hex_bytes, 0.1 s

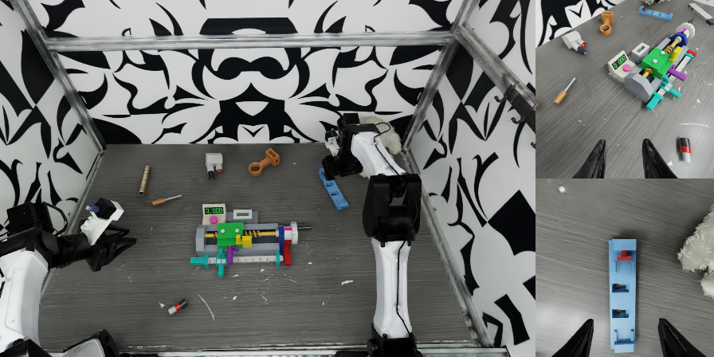R 221 781 668, -5 96 28, 96 -3 28, 59. L -333 664 374, 60 58 56, 67 1 -74, 30. Camera 861, 0 77 64, 100 0 0

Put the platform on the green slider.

7F880080A8008008005A2800800800800800800AA3
